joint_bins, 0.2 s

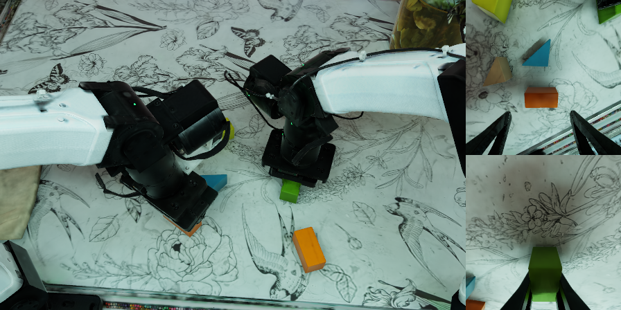R joints 44 111 71 -51 1 58, 243 -69 19, -1 -1 -100, -25 -97 1, 29. L joints -52 80 48 -48 -3 -17, 168 110 72, 16 -12 -98, -56 -83 1, 83. Camera -158 12 701, 55 3 -83, 6 -100 1

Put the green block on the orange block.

132 114 129 111 128 114 0 128 128 128 128 128 128 222
